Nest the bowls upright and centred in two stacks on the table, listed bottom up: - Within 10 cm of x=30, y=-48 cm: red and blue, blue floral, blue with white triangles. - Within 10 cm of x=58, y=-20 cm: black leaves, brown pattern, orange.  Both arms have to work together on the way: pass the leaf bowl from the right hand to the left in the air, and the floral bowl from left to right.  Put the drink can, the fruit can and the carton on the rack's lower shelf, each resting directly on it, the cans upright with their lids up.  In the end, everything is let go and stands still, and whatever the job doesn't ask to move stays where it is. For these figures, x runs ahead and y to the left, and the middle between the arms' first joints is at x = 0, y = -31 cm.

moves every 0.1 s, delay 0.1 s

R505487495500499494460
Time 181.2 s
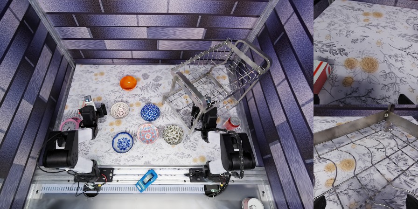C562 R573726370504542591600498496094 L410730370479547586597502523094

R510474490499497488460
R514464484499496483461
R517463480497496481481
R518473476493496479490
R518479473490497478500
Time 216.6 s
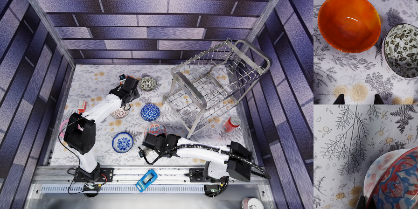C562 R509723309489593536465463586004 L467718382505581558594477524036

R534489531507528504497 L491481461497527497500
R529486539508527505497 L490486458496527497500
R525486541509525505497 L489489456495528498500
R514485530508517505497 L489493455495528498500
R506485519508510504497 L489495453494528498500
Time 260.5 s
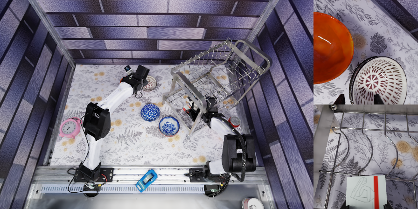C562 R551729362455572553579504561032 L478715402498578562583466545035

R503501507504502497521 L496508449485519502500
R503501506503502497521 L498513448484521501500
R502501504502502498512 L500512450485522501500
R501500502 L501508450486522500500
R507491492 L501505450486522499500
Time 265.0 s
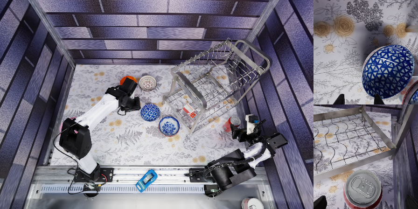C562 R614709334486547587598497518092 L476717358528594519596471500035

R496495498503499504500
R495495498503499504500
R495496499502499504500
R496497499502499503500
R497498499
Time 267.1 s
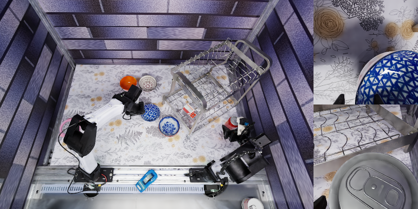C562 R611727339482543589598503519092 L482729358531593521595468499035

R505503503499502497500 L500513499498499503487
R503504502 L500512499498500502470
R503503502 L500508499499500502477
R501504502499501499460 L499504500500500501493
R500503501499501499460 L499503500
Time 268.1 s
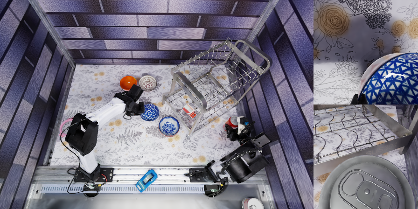C562 R612727340484543589598500517065 L481728357525595518597474501003

R501460500 L509417497502501496498
R500444501 L511411493502501496498
R502428504505498497490 L514421483501500496498
R501422505506497497490 L516433475
R498429504506497499490 L521457467
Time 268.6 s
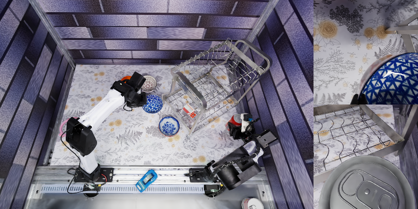C562 R613716339486548587599502514065 L486705358527594521596472500003

R495437503505497500490 L524471465
R493455502505497500490 L527483467
R493466502506497499490 L529487471502498497498
R495473502507497498490 L519486483503497496498
R497473503508497497490 L517489487503497495498
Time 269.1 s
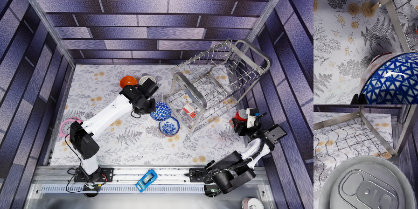C562 R613705339485549586599505514065 L497702345525596516597475498003

R499471504508497496490 L516490490504497494498
R499471505509497495490 L518491491504497494498
R500472505509497495490 L516487493504498494498
R499478505508497497490 L516485495504499493498
R499486504506497499490 L513487498504498493498
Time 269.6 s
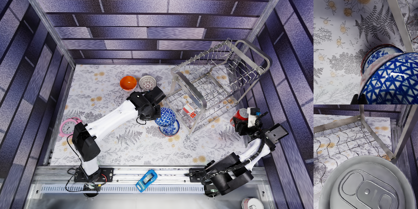C562 R613701339486547587599502515065 L502705339523596516597476500003

R500493503503498500490 L512489498504498494498
R500497501 L512489497504499495498
L512487497504499494498
R501502500 L511488498504499494498
R501502500 L510489498503499494498
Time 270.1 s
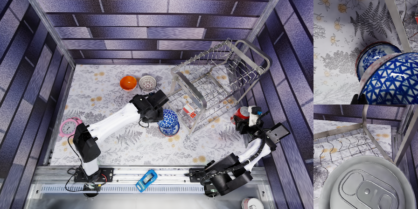C562 R612698340484543589599501517065 L505706337524596517597476500003

R501502500 L510488499503499495498
R501502500 L509486501503500494498
R501502500 L507485502503500494498
R501502500 L506486503503500495498
R501502500 L505486503503500495498
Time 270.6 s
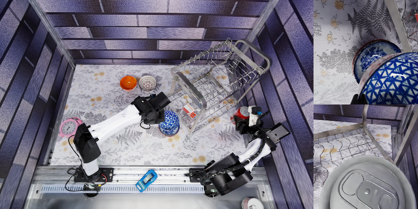C562 R612698340484544589599501517065 L507707336524595517597476500003

L505486503503500495498
L505486503503500495498
L505486502503500495498
L504487502502500496498
L503488501502500496498
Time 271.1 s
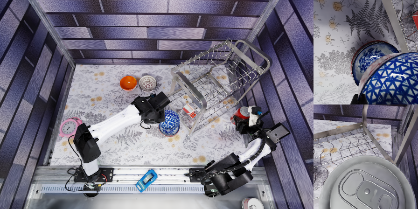C562 R612698340484544588598502517065 L507707336525595518597474500003

L502488500502500497498
L502488500502500497498
L502491500
L502494500
L501498500
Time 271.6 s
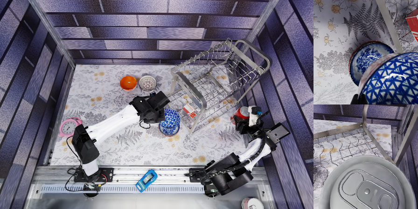C562 R612698340484544589598501517065 L508704336528594520596472500003

hold
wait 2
R498501513500497500490 L505514498
R495500526500494499490 L510527496499500502498
R492500536500494499490 L508540496
R492498540500497499490 L503551497498499503498
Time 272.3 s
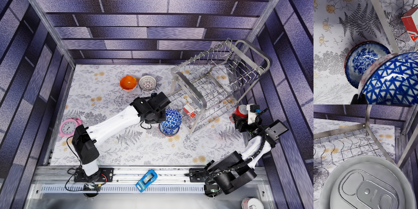C562 R611699345479544587597502522065 L510705336530593521595470499003

R495497540 L498552501499499504498
R497497541501503499490 L498546503499498503498
R499496542501504499490 L501535505
R500495543501505499490 L501531505
R501496544502506498490 L499528504500499503498
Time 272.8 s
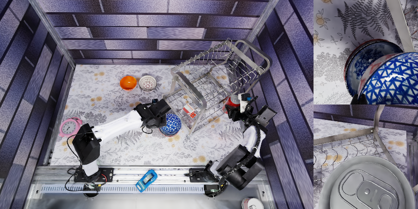C562 R604701361473545585596503529065 L511716335530593521595469499003

R501497544503506498490 L497526502499499504498
R501500543503506498490 L495524501498499505498
R501501543503506497490 L494524501498499506498
R505496531504506497490 L494524500498499506498
R508491519504506497490 L494525500498499506498
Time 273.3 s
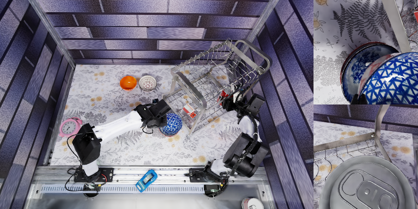C562 R601706375473547584596505528065 L512717335531592521595468499003

R510487510505506497490 L494521499498500505498
R509487508504505496490 L495514499498500504498
R508488507504504497490 L498504501500500501520
R507489506504504497490 L500500500500500500520
R506490505504503497490 L499500500500500500514
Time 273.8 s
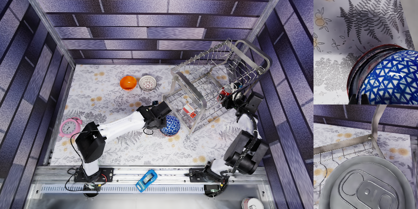C562 R602705377476546585597504526065 L511723336527594521596472500015

R504492503503502498490 L497501498
R501494502 L492487497
R500496501 L488473498
R499496500 L487468498
R499497500 L484462506502503501515
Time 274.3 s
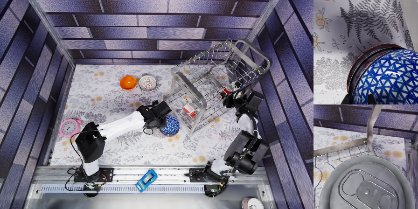C562 R604704378479545587597501523065 L510721335526594520596473500022

R499497500 L477463514503506502515
R499497499 L471475525506509505508
R499498499 L470485531507513506500
R499498499 L471493532509515507500
L474495534510517507500
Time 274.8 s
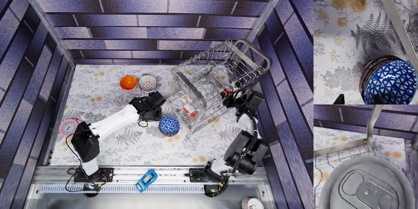C562 R603703378479545587597501523065 L503713344525594524597476493036

L476496536511518507500
L478497538512518507500
L478499540512518507500
L479501542513518508500
L479503543513518508500
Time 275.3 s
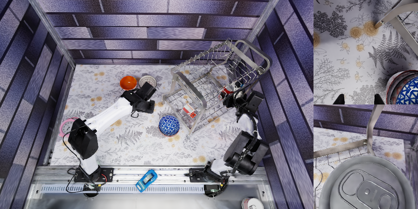C562 R603703378479544587597501523065 L493713357524592530595484474036

L480503544513518508500
L480502544513518508500
L481501545513518508500
L481500545513518507500
L482499545513518507500
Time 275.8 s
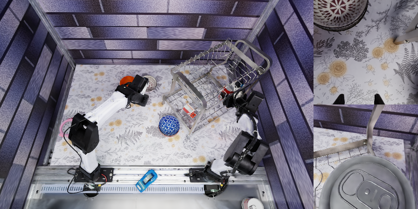C562 R603703378479544587597501523065 L484715372522590538590497456036

L482499544513518506500
L484499543513518506500
L490498532510515504500
L493497529509514503500
L495497526508513502500
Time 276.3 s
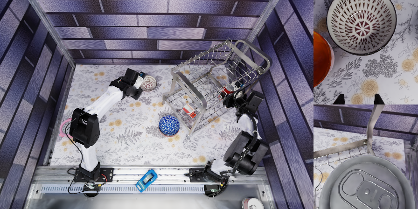C562 R603703378479544587597501523065 L476717386521587545581510442036

L494497527508512502500
L494498523506510501500
L496498520505508501500
L498497517505508501500
L498497516505507500500
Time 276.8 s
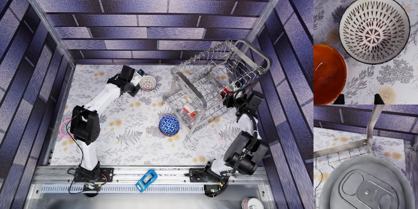C562 R603703378479544587597501523065 L473717393523584548574517435036

L498498515504506500500
L497499516504505500500
L497499516504505500500
L498498514503505499500
L499497512503505499500
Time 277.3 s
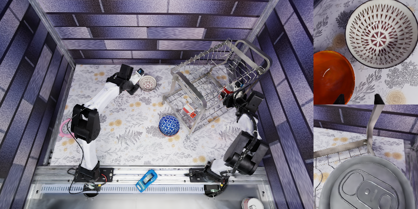C562 R603703378479544587597501523065 L471718397524583550571520433036

L501497509502504498500
L502497507502503498500
L502498506501502498500
L501498507
L501499506
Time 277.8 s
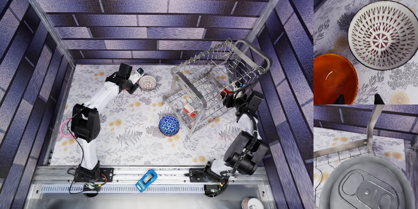C562 R603703378479544587597501523065 L471717398525582551569521431036

L500499503
L501500501
hold
hold
hold
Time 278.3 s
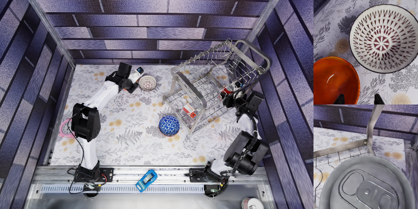C562 R603703378479544587597501523065 L471717399527582551569521431036

R497509509 L498512503
R494517519 L497525506
R493523527 L495535506
R497528531 L492544504
R503525529499505499490 L492539501
R506517528501505498490 L494530502
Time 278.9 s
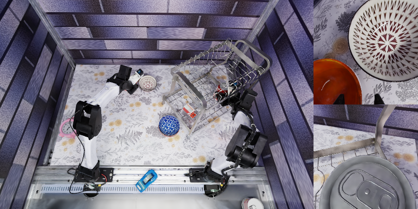C562 R598710384474546585596503528065 L470726402527582551569521431036

R509511523503505498490 L497517501
R512509518504505498490 L499510499
R512510513503505498490 L499508497
R511512510502505498490 L498509495
R509511507501504499490 L497510494498500501486
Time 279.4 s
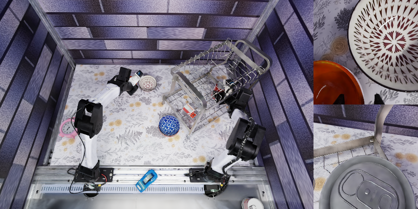C562 R598715389476545586596502526065 L469729404527581553569522431036

R508511505500504499490 L497510493498500501486
R507511504500504499490 L497509494498500501470
R507511503499504500490 L499504497499500501477
R507512503499503500490 L500499500500500500493
R506513502498503500490 L499500499500500500495
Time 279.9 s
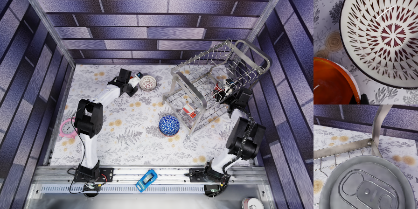C562 R598714390477543587597500526065 L469732402527582551569521430006

R505512502498503500524 L499485500500500500495
R504507500499503500524 L499470500500500500495
R503507499499502500517 L499468499
R501513496495502501500 L501454501
R500516494494501502500 L502445501502501500495
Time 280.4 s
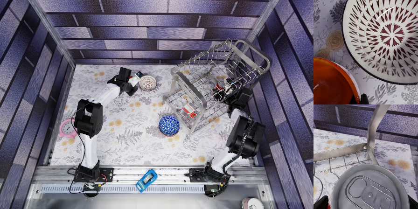C562 R600713392479540589597497524087 L469730402526583549569520430006

R499517494493501502500 L502438501503502499495
R501513484494500502500 L504433500504504499495
R503507475495500502500 L505434496503505499495
R504500472497499501500 L505437494502505499495
R506484466 L508440492502506499495
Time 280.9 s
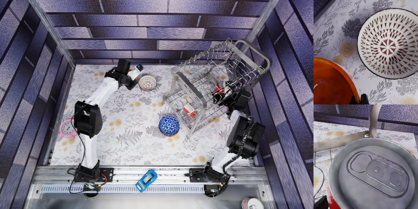C562 R600719388479546586597502522087 L470714404528583549567521428006

R507474463504498499500 L511447490500507500495
R504475459504497499500 L513454489499508500495
R503480457501499501506 L519470489498508501495
R502485455499501502506 L524490486496508501495
R501488455497502503500 L529503484494508502495
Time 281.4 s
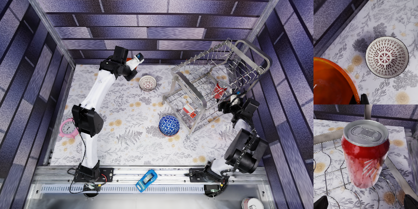C562 R604714373483546587598502518091 L473694405532579552563524426006

R503491455494507506500 L536508485495509502495
R505494456492512508500 L540506488498509501495
R506497454490516510500 L541507489500509500495
R508500452489519511500 L541509490500508500495
R510502452489522511500 L539511493501507499495
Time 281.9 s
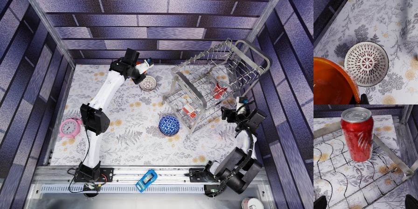C562 R607710356492551586600509503092 L486699400535583544554520418006

R510504452489523510500 L539513496502506499495
R510505451489524510500 L528505499503504498495
R511505451490525509500 L518500501503502498495
R511505451491525508500 L509498502
R509506451491526508500 L506498502
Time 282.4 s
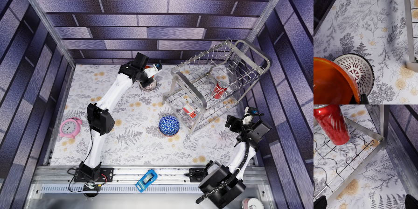C562 R612709339513559580595517472092 L496703398538583541548520415006

R509506451492526507500 L504498501
R509505450493526507500 L504498501
R509506450494527506500 L503499500
R508506450494527505500 L503499500
R506506451494526504500 L503499499
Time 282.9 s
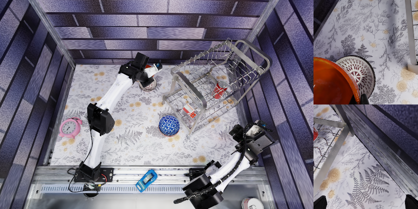C562 R618709319537566565576518438092 L496703399538582542549521415006

R507505451495527503500 L502498499
R507505451495527502500 L502498499
R506504451495526502500
R506503451495526501500
R505503451495526500500
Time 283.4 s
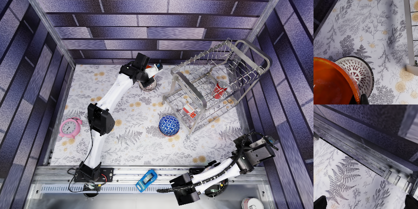C562 R621709302556568548553515416092 L497703398539582542549521415006

R504500452495526499500
R503500453495525499500
R502501453495525499500
R501500452495525498500
R499499453494525497500
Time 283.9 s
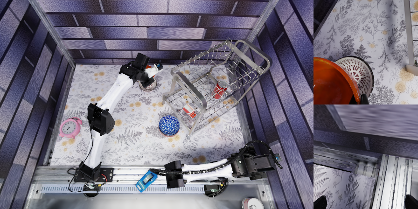C562 R624709283569569522520510403092 L497703398539582542549521415006

R498500453494525498500
R495500454494525498500
R493501452495525499500
R490502454495525499500
R488503455495525499500
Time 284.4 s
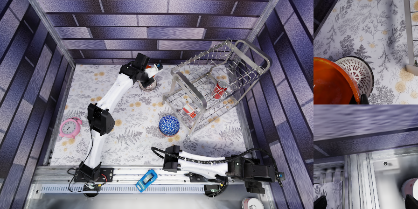C562 R623710262571569489480504402092 L497703398539582542549521415006

R491502471496515499500
R491502473496515499500
R492501475497514499500
R491502475497514499500
R494499481497510498500
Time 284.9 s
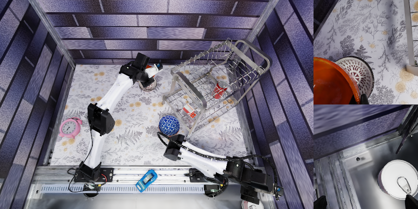C562 R619713252565571473461501408092 L497703399539582542549521415006

R495499485497508498500
R496499487497507498500
R495499486497508498500
R496498487497507498500
R496497488498507497500
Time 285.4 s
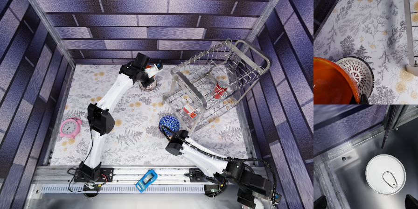C562 R616715247561572466451500413092 L497703399539582542549521415006

R497497488498506497500
R497498489498506497500
R498498490498505498500
R500497494498503498500
R500495495498502497500
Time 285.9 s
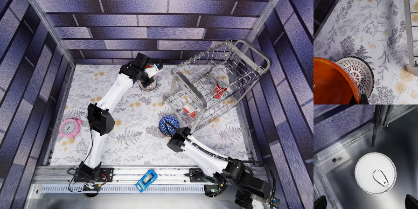C562 R614717244558572461444500417092 L497703399539582542549521415006

R501495496498502498500
R501496496498501498500
R501495497498501498500
R501495497498501498500
R501496498
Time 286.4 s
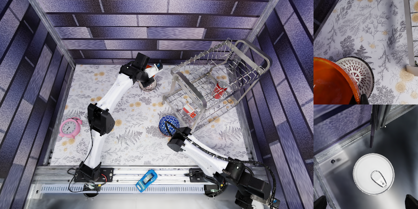C562 R614716243558571460443500418092 L497703399539582542549521415006

R501496498
R500497499
R500498499
hold
hold
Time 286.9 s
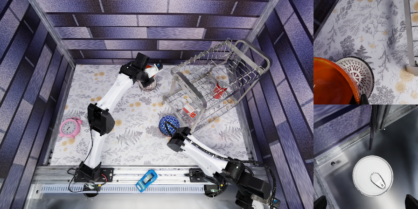C562 R615716243558570459443500418092 L497703399539582542549521415006

hold
R502504493500506500500 L500511501498500501495
R504509487500512500500 L501523502496500501495
R508520484500512500500 L502534503494500501495
R510529485501509500500 L503546504492500501495
R511531486500506499500 L502549504492500501495
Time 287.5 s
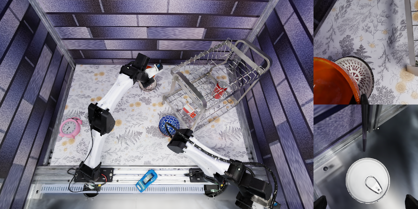C562 R615720240554571454436499423092 L497706399538583541549520415006

R514529487499503498500 L502547502493500500495
R515523488498501497500 L501540501495500499495
R514519488498501496500 L502533501497500499495
R513512489497501495500 L503526502
R513510491497500496500 L503521503
